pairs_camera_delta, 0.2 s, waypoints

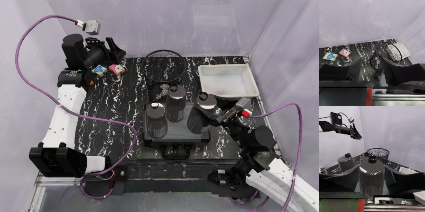R 169 -14 622, -62 -78 11, 76 -56 34, 76. L -176 -224 698, 43 -67 61, 88 16 -44, 66. Camera 855, -2 -51 -86

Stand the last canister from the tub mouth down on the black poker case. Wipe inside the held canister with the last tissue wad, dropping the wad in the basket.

R: position x=-5 y=+18 z=+31 rotation rx=+2.2 ry=+1.2 rz=-2.0 grip=-41 | L: rotation rx=-0.6 ry=+0.1 rz=-0.1 grip=-1
